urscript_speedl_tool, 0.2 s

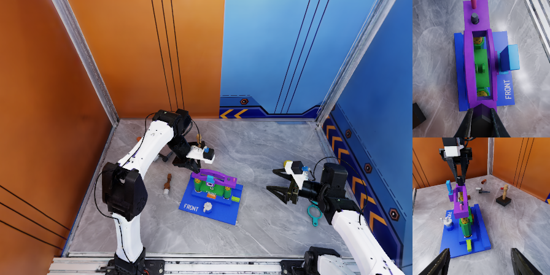R 232 668 381, -85 24 46, 48 1 88, 68. L -42 682 443, 46 87 -18, -36 0 -93, 22. Camera 872, -1 75 66, 100 1 0

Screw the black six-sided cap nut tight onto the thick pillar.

speedl(in_tool([0.000, 0.000, 0.000, 0.00, 0.00, 0.00]), a=5) # right
rq_move(66) # right
speedl(in_tool([-0.001, 0.000, -0.005, 0.02, -0.03, 0.02]), a=5) # left
rq_move(122) # left
